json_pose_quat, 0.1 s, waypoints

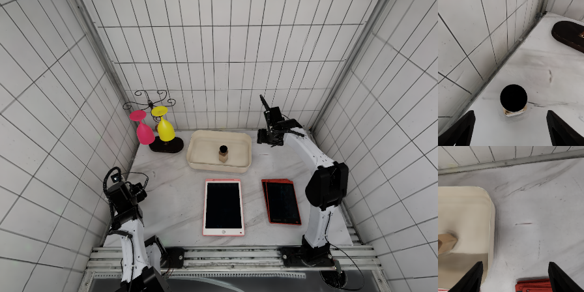R 482 -189 201, 51 -1 -86, -10 -99 -5, 71. L 239 454 146, 68 44 -58, 54 -84 0, 78. Camera -119 51 892, 63 0 -77, -1 -100 -1
{"right": {"position": [0.482, -0.189, 0.201], "rotation": [0.009, -0.963, 0.054, -0.266], "gripper": 0.071}, "left": {"position": [0.239, 0.454, 0.146], "rotation": [0.129, -0.853, -0.251, -0.439], "gripper": 0.078}}

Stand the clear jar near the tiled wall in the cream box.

{"right": {"position": [0.481, -0.189, 0.201], "rotation": [0.009, -0.962, 0.055, -0.266]}, "left": {"position": [0.263, 0.466, 0.106], "rotation": [0.128, -0.856, -0.249, -0.434]}}
